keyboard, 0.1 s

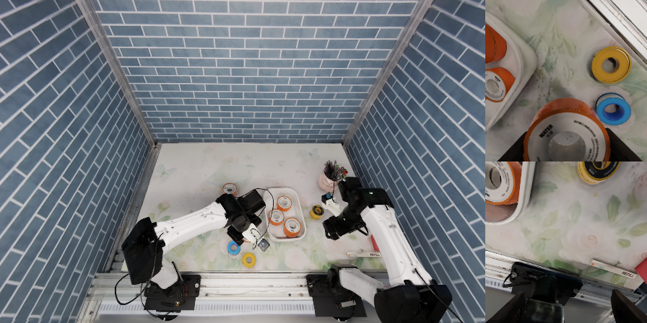R 357 740 270, 1 100 -2, 92 0 38, 80. L 29 784 278, 27 96 2, -70 21 -69, 70. Camera 901, 1 78 63, 100 -1 0

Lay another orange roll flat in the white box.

R> x1 L> d9 r1 w8 k1 q3 x40
